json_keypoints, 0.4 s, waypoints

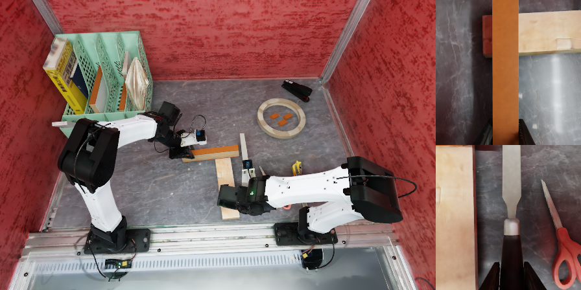R 136 -132 61, 51 -10 -85, 2 -99 13, 22. L 303 71 51, 0 -54 -84, -100 -1 1, 22. Camera -164 -1 848, 53 -3 -85, -4 -100 1
{"right": {"points": [74.0, -119.1, 163.6, 135.3, -111.0, 58.6, 136.0, -152.3, 64.1]}, "left": {"points": [302.8, 136.0, 152.3, 281.8, 71.1, 51.3, 323.7, 71.7, 50.9]}}

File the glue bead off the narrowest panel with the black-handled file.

{"right": {"points": [48.5, -128.1, 160.7, 109.3, -120.2, 57.0, 109.5, -140.2, 57.6]}, "left": {"points": [302.7, 135.8, 152.3, 292.6, 71.1, 51.3, 312.6, 71.3, 51.1]}}
